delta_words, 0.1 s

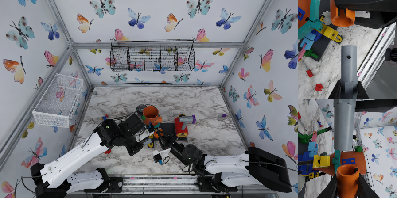R 50 670 309, -72 -1 69, 8 -99 7, 33. L -49 655 247, 33 93 15, 50 -4 -87, 24. Camera 881, 0 77 63, 100 0 0

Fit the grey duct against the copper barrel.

R right 0 tipaway 0 close 11 L right 13 away 15 tipaway 2 ccw 1 close 11
